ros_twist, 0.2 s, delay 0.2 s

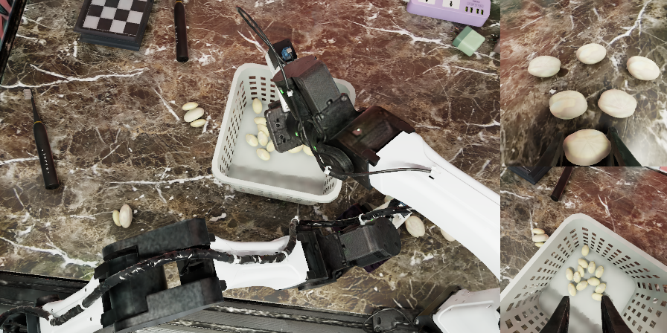R 333 -58 166, 57 29 -77, 41 -91 -4, 29. L 181 -241 22, 44 -65 -62, -82 -57 2, 40. Camera -10 -7 883, 33 0 -94, -1 -100 -1

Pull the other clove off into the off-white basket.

right_twist: {linear: {x: -0.032, y: -0.020, z: 0.034}, angular: {x: 0.01, y: 0.01, z: 0.04}}
right_gripper: {position: 0.029}
left_twist: {linear: {x: 0.002, y: 0.001, z: -0.002}, angular: {x: 0.01, y: 0.01, z: -0.01}}
left_gripper: {position: 0.000}
